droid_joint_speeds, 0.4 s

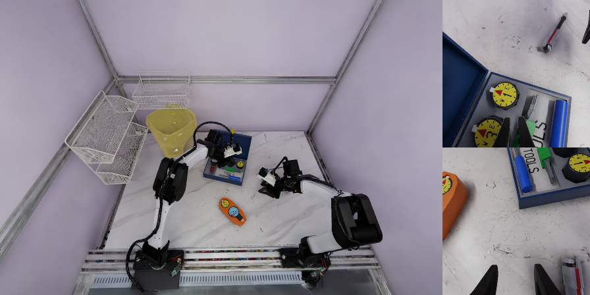R joints 7 85 42 -22 -37 -47, 293 -162 73, 26 63 -73, 90 -44 -6, 36. L joints -25 129 103 -36 41 51, 431 -24 98, 3 -75 -66, -100 -4 -1, 4. Camera -128 64 901, 64 -2 -77, -2 -100 2

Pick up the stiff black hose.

[-0.44, 0.22, 0.08, -0.08, -0.28, -0.38, 0.54, 0.07, 0.18, 0.26, -0.40, 0.20, 0.49, 0.97]
